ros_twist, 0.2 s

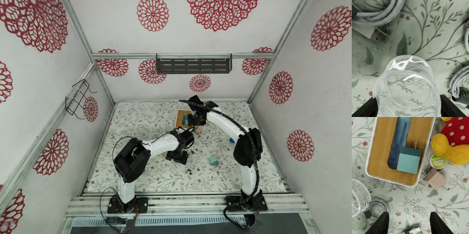R 420 -55 155, 37 12 -92, 10 -99 -9, 48. L 223 49 43, 0 -1 -100, -31 -95 0, 72. Camera -134 62 879, 64 -1 -77, -2 -100 0

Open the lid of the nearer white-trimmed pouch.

right_twist: {linear: {x: -0.126, y: -0.019, z: -0.039}, angular: {x: 0.21, y: 0.18, z: -0.02}}
right_gripper: {position: 0.043}
left_twist: {linear: {x: -0.076, y: -0.025, z: 0.019}, angular: {x: -0.24, y: 0.07, z: 0.45}}
left_gripper: {position: 0.067}
